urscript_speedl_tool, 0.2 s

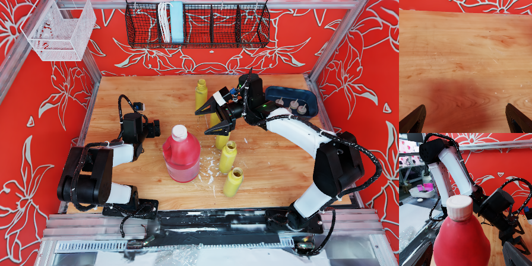R 21 583 392, -93 7 -36, -36 3 93, 76. L -216 796 531, 6 54 84, 100 -7 -2, 95. Camera 871, 1 86 51, 100 -1 0

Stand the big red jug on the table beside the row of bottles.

speedl(in_tool([0.003, 0.000, 0.028, 0.10, 0.01, -0.02]), a=5) # right
rq_move(51) # right
speedl(in_tool([0.000, 0.000, 0.000, 0.00, 0.00, 0.00]), a=5) # left
rq_move(0) # left
